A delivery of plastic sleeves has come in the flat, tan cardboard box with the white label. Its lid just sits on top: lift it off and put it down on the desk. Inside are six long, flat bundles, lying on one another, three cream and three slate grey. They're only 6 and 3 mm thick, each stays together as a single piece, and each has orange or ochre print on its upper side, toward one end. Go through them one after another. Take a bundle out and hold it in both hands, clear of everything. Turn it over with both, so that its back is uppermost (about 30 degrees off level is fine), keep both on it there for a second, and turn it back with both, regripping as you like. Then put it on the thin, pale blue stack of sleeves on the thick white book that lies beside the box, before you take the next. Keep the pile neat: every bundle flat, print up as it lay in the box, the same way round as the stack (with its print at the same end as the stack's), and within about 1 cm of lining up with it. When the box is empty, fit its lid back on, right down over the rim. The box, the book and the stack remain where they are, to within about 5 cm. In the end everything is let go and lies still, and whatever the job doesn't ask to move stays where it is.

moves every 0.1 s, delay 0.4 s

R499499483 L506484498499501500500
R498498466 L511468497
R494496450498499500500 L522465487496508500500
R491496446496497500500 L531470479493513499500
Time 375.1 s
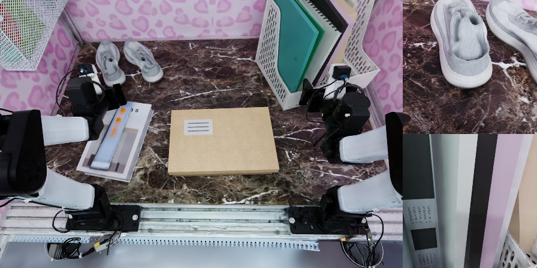C561 R580637375504513599600496496089 L415650384488548587598492518090

R484505457487493501500 L535493467486517499500
R477522467475489501500 L539509461481521499500
R473540476464487500500 L541514459479523499500
R472543478461486500500 L542511459480524499500
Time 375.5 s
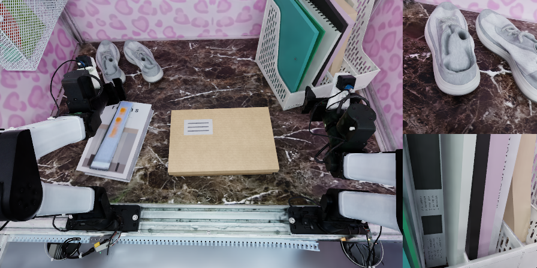C561 R579633364504510599600496496089 L419640382491546588599492514090

R471537475463485500500 L542507459482524499500
R471530473466485500500 L542506458483524499500
R471522473469485500500 L542505457483524499500
R471518473471485500500 L541504457483524499500
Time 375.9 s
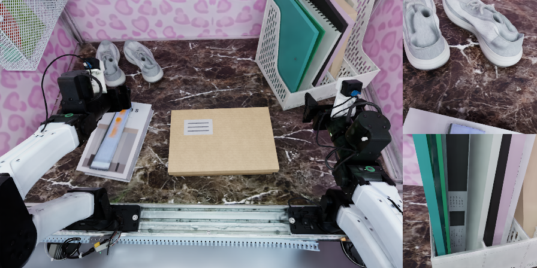C561 R573629354495518598600497506089 L429639372507557582600492497090

R472516472472485500500 L540503457483524499500
R473514472473485501500 L539502457484523498500
R473511472474485501500 L539502456484523498500
R473509472474485501500 L539501455484523498500
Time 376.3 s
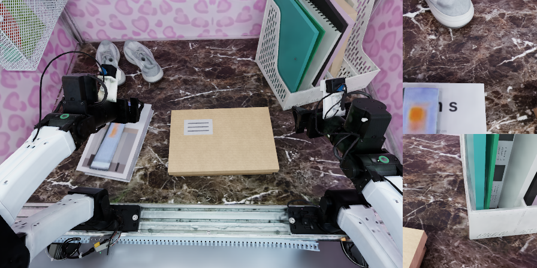C561 R563635348479549585597504522089 L443640359527569567596490473090

R472507471474484501500 L538499455484523498500
R472505471475484501500 L537499456484522498500
R471508472477485501500 L535504460485520499500
R470511472478486502500 L534510463486518499500
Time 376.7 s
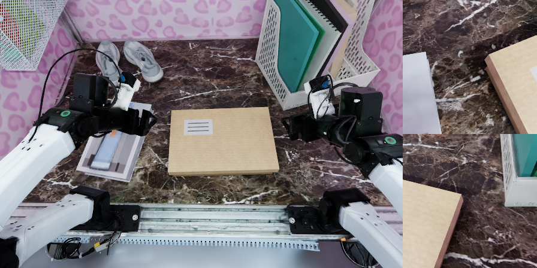C561 R556637343468566568594511533089 L453641349539577551588485456090

R475514478485491502500 L527513474490511499500
R480514486491496502500 L520514485493505499500
R488508493495499502500 L511511493496501499500
R494506496497501501500 L505508496497499499500
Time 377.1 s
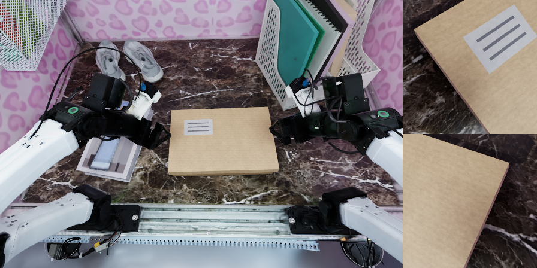C561 R547640338459580544588521543089 L465642337548582531576478439090

R499504499 L501504498
R499503498 L500503498
R500503498 L500503497
R500503498 L499503496
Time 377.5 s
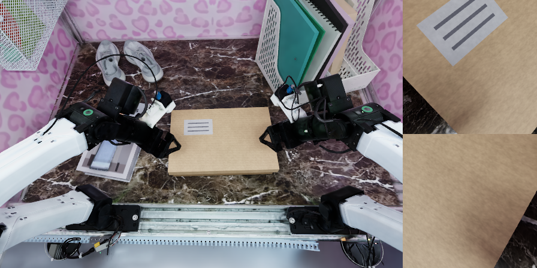C561 R541644334455583533584527547089 L471645332551583522571474435090

R500502498 L499503497
L500502497
L500502497
L500501498
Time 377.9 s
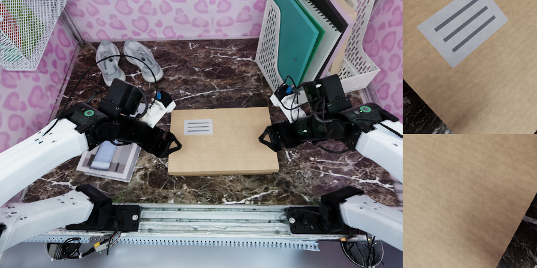C561 R541644334455583533585528546089 L471646332551583522572473436090

hold
hold
hold
R500515500 L500515499
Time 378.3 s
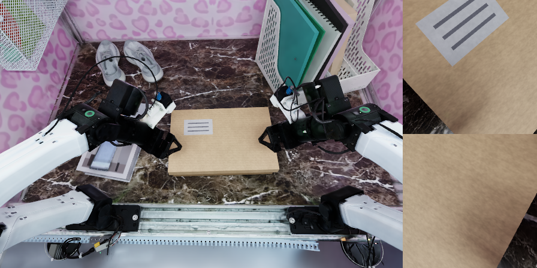C561 R541645334455583532585528545089 L471646332551583522572473436090

R500527500 L500527499
R500526500 L500527499
R498521504 L503521504
R497515508503500501500 L505514509504500497500
R497512507503500501500 L505510509504500497500
R497507505 L505505507503501498500
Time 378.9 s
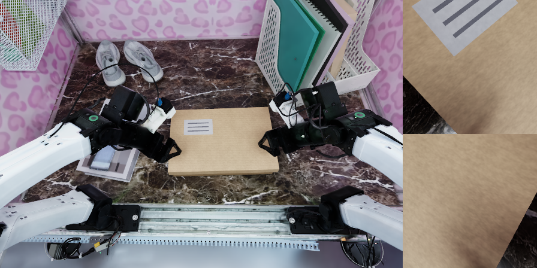C561 R541651332456584531585528545089 L470652330549585519572472437090

R496502505503499501500 L507500507503501498500
R495500504 L508499506503502498500
R495501502501498501500 L509499505503502498500
R492501501500497500500 L511498504502503498500
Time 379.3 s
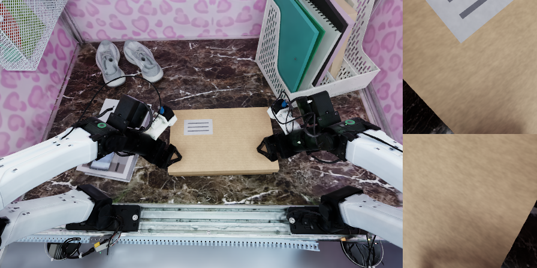C561 R541657332456584531585528545089 L470659330549585519572472437090

R491501500500496500500 L513498503502504498500
R490501500500495500500 L513498503502504499500
R491499502500496501500 L514496505502504498500
R491498502501496501500 L514494507503503498500
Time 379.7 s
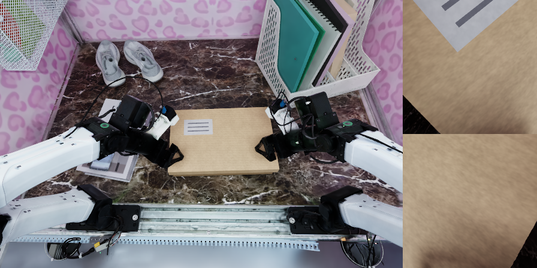C561 R540657333455583532584527547089 L472659330550584519571472435090

R490496502501496501500 L514492508503503498500
R490494503502496501500 L515490509504503497500
R492495504501497501500 L512490510504502497500
R493494505 L510490509504501497500
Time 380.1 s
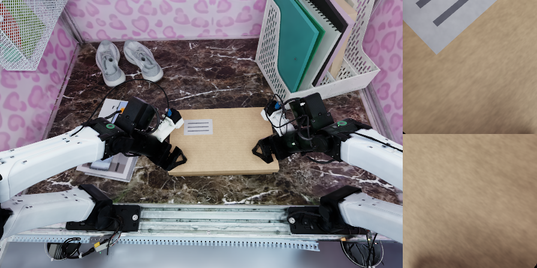C561 R538658332454584529582528550089 L474661329550585515568472433090

R493493505501498502500 L510489509504502497500
R493491505502498503500 L510489509504501497500
R493491505502498503500 L510489509504501496500
R493491505502498503500 L509489509504501496500
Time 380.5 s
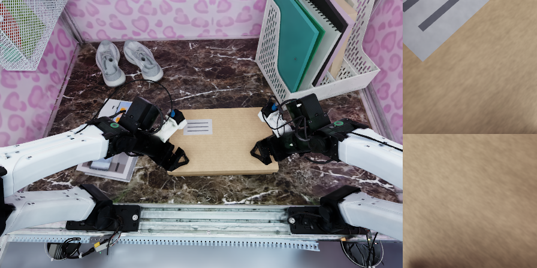C561 R537659331455585527582527551089 L476661329550586514568472432090

R493492504502498503500 L509489509504502496500
R494494501501498503500 L509490508504502496500
R494495501501498503500 L509491506503502496500
R494495501501498503500 L508492505503502496500
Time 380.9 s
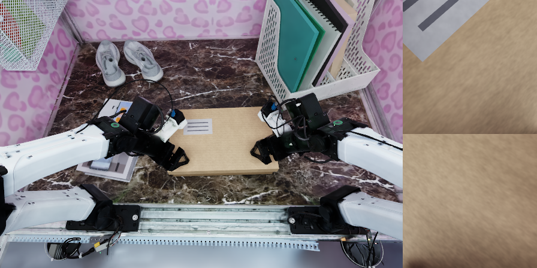C561 R537659332455585528582526551089 L476661329549586515568473432090

R494495501501498503500 L508492505503502496500
R494496500501498503500 L508492505503502496500
R494496500501498503500 L508493504503502496500
R494496500501498503500 L508493504503502496500
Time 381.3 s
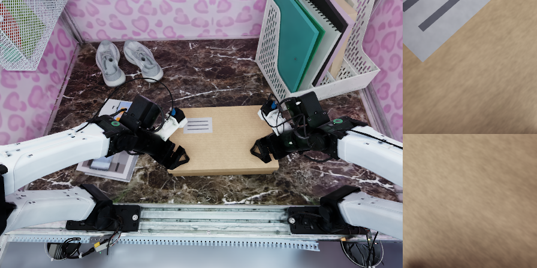C561 R537658333456585528582526551089 L476661330549586515568473432090

R494496500501498503500 L508493504503502496500
R494496500501498503500 L508493504503502496500
R494496500501498503500 L508493504503502496500
R494496500501498503500 L508493504503502496500
R494496500501498503500 L508493504503502496500
R494496500501498503500 L508493504503502496500
R494496500501498503500 L508493504503502496500
R494496500501498503500 L508493504503502496500
R494494499501498503500 L507491501503503496500
R494492498501498503500 L506489498503503496500
R494484497501497503500 L506481497503504496500
R495477495501497503500 L506474495502504496500
R495467495501497503500 L506465496502504496500
R495462495500497503500 L506460495501504497500
R491463505499498503500 L506461505500501497500
R488467515498499503500 L506465515499499497500
R486481526498500503500 L504479526499496497500
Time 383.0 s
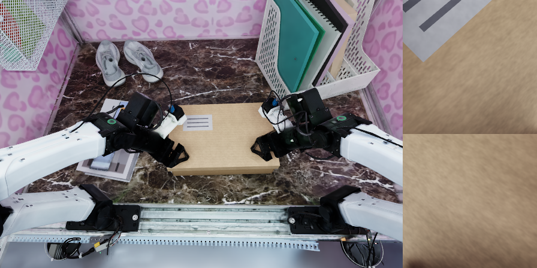C561 R537653333456585530582525551089 L476655330550585517568474432090

R485493532498500503500 L504492533498495497500
R486500531498500504500 L504500530498496497500
R485500536500500505500 L504502533499496497500
R485497540501501505500 L503500536499496496500
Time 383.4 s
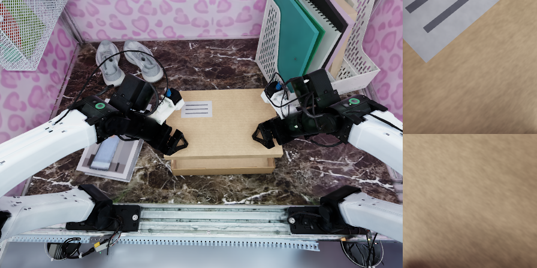C561 R536641339457585532584524549090 L476643337548585522572476435090

R484497538502500505500 L503501534499496496500
R484497539502500505500 L503502534499496496500
R485498539502500504500 L503503532498497497500
R485498538501500504500 L503503529497498497500
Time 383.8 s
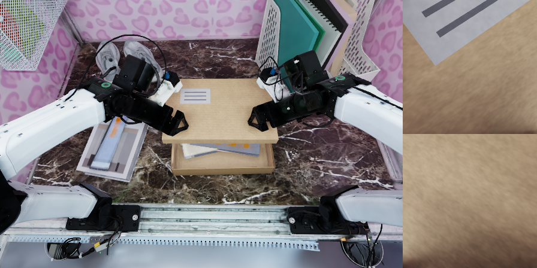C561 R534643350459586530586525545090 L475643350546585526578476442090

R485499538501499504500 L502504530497498497500
R485499538501499504500 L502506530496498497500
R486500535501499504500 L503507526496498497500
R486501536500499504500 L503509526495499497500
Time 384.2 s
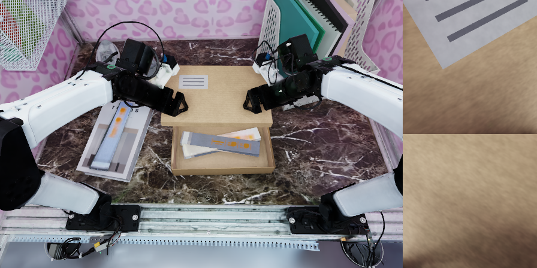C561 R532642362460586532587525543090 L474642363544584531582477447090

R486502536500499503500 L502510525494499498500
R486503533499499503500 L502510523493499498500
R486510530498498503500 L502517521493499498500
R487516529497498502500 L502524519492500498500
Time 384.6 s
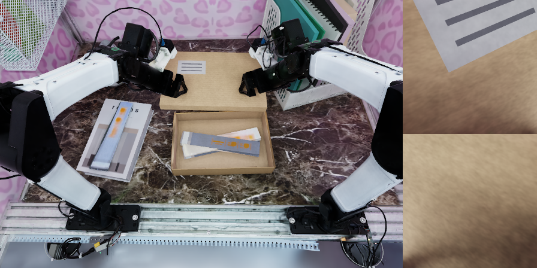C561 R531642377460585535588525541090 L473642379543583537585477452090

R488517519496498502500 L504525509491501498500
R491525507496498502500 L505533498491502498500
R494532496497497502500 L506538487492503498500
R494538495498497502500 L507544484492503498500
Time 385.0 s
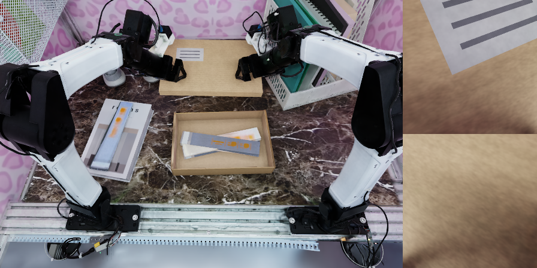C561 R529642391460583538589525539090 L471642393541582540587478456090

R494548492497497501500 L507554480491503498500
R494550492496497501500 L507557480490503498500
R494547492497497501500 L507555480491503498500
R495538493498498501500 L506545481492503498500
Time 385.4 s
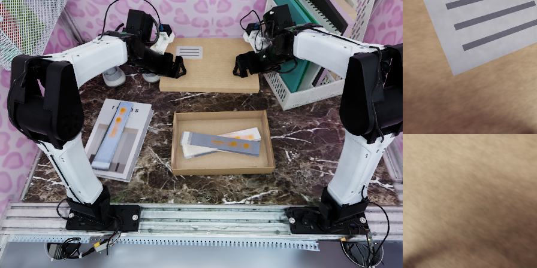C561 R528647395460583538589525539090 L471647397541581542588478457090

R495531493 L506538481492503498500
R496526494 L505532481492503498500
R496524493 L505531480492503498500
R501522492498499501500 L500529478491502498500
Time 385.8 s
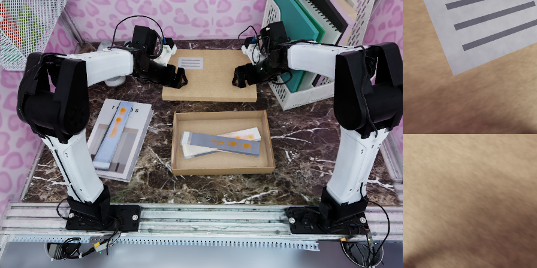C561 R528659395460584536589526539090 L471659397540582540588478458090

R505519491497500501500 L496527476490501498500
R509517491497501501500 L494524476490500498500
R509515491496501500500 L494523476489500499500
R512515491496502498500 L492523476489499500500
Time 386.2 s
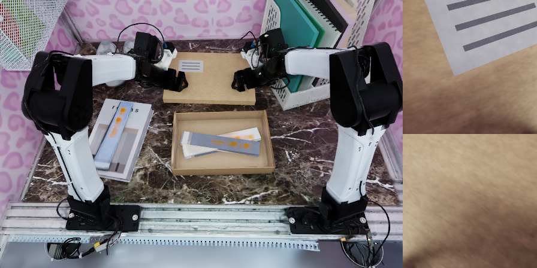C561 R528663396459583538588525539090 L471662398541581542588478458090

R514514491496502497500 L489522476489498501500
R517515491496503497500 L485522476489497501500
R519515491496504496500 L483522476489497502500
R519515491496504496500 L484521476489497503500
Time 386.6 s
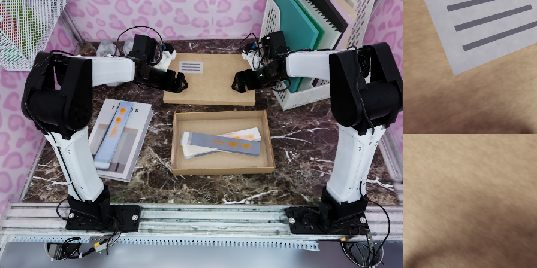C561 R528663396457581538587528540090 L470663398543580542587476457090

R518513491496504495500 L485519477489497504500
R518513491496504494500 L485519478489497504500
R517513491496504494500 L485519478490496504500
R517513491496504494500 L485520478490496504500
